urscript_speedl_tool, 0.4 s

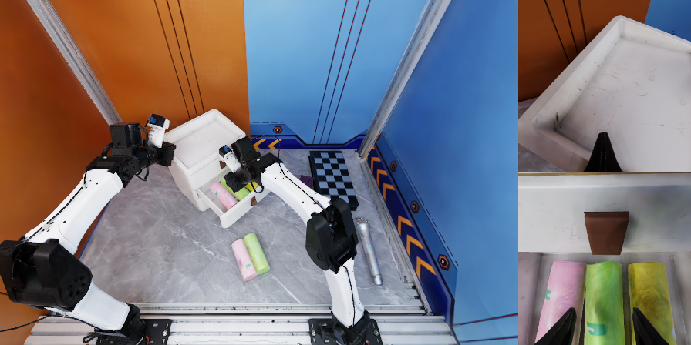R -95 628 502, -45 78 43, 70 0 72, 54. L -296 514 550, 28 49 82, 94 1 -33, 0. Camera 795, -1 76 65, 100 1 0

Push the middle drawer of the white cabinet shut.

speedl(in_tool([-0.065, -0.010, -0.124, 0.03, 0.35, -0.07]), a=5) # right
rq_move(106) # right
speedl(in_tool([0.000, -0.002, -0.001, 0.00, 0.00, 0.00]), a=5) # left
rq_move(254) # left
